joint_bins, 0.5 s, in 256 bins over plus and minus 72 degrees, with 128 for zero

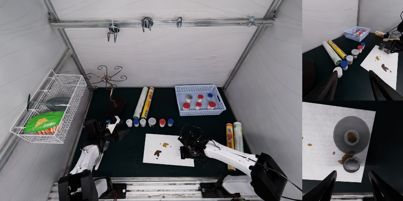R joints 43 79 44 -49 7 43, 181 -162 40, 16 -2 -99, 0 -100 2, 72. L joints 13 69 32 3 64 33, 307 224 169, 56 -79 -26, -81 -58 0, 72. Camera -83 62 905, 62 0 -78, -1 -100 -1

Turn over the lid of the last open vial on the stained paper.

128 130 123 136 128 128 200 128 128 128 128 128 128 197
